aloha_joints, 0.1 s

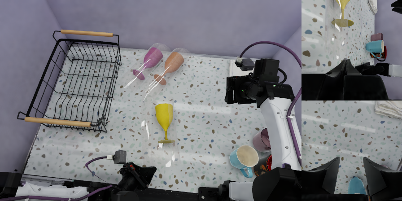R joints -9 87 80 -50 -8 -12, 358 -338 181, 54 5 -84, 10 -100 0, 56. L joints -93 71 24 12 -52 -91, 96 -17 104, 76 -54 -37, -2 -58 81, 1. Camera 5 -14 867, 44 1 -90, 1 -100 0
[-1.629, 1.248, 0.417, 0.202, -0.908, -1.584, 0.01, -0.153, 1.522, 1.396, -0.881, -0.136, -0.207, 0.65]

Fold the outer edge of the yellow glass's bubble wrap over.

[-1.646, 1.233, 0.347, 0.407, -0.910, -1.573, 0.00, -0.153, 1.522, 1.396, -0.881, -0.136, -0.207, 0.64]
